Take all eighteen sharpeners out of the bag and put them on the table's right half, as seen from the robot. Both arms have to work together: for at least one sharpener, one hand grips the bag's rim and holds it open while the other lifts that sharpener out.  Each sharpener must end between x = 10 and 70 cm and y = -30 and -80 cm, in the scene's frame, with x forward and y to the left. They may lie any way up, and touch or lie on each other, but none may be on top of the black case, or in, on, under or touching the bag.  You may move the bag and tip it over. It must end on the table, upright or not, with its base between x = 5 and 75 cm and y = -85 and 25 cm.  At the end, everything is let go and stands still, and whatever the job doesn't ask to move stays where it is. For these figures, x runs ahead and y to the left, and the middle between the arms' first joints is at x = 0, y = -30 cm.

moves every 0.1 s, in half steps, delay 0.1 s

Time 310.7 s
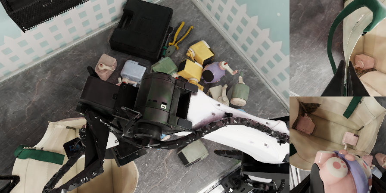C570 R481639276464593492457491590081 L419661252541583539589455501003

R528502579508532498500 L484502488499496513498
R522510573511530498500 L484502488498496515498
R517520570511528498500 L482502487498496515498
R516532579509532496500 L482502487497496517498
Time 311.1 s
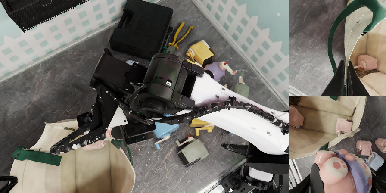C570 R487643286469595497470493595081 L418661252537585538592460501003

R507524571510528499500 L484502488498496515498
R503530573513530499500 L488502490498494511498
R499538568513528499500 L489502491497494508498
R502556572511532493500 L491504492498494506498
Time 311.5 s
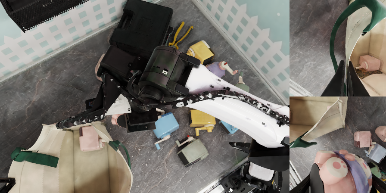C570 R490651294475597500481495598081 L417661251534586538593463500003

R499540561512526496500 L493502493498494506498
R495546561514528497500 L493502493498494506498
R492564554513530494500 L494502494
R496584554512534489500 L495502497
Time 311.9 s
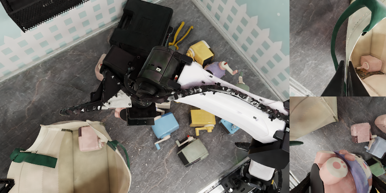C570 R492657299479598503491495599081 L416661250532587538594465501003

R493564552513528491500 L497502498
R490568550514530492500
R490580546514532490500
R494598543513534487500
